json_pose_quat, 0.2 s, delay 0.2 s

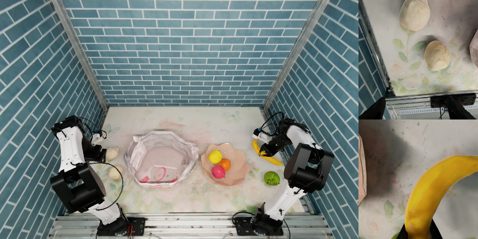R 326 -396 77, 8 27 -96, 59 -79 -17, 23. L 239 440 168, -2 -1 -100, -11 -99 1, 86. Camera -125 53 886, 65 0 -76, 0 -100 0
{"right": {"position": [0.326, -0.396, 0.077], "rotation": [0.118, -0.943, -0.301, -0.081], "gripper": 0.023}, "left": {"position": [0.239, 0.440, 0.168], "rotation": [0.005, 0.998, -0.057, -0.011], "gripper": 0.086}}

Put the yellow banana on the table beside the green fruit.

{"right": {"position": [0.322, -0.397, 0.023], "rotation": [0.116, -0.942, -0.305, -0.074], "gripper": 0.016}, "left": {"rotation": [0.004, 0.998, -0.057, -0.012], "gripper": 0.085}}
